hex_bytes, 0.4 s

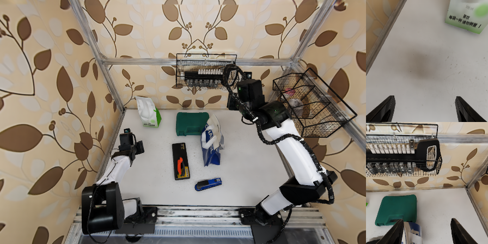R 240 445 510, 9 44 89, 100 -2 -9, 60. L -296 773 450, -19 74 64, 96 1 27, 80. Camera 888, 0 77 64, 100 1 0

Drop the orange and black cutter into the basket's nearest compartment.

5BD33B5C59806E77385A78616FA86A80C8657EA261
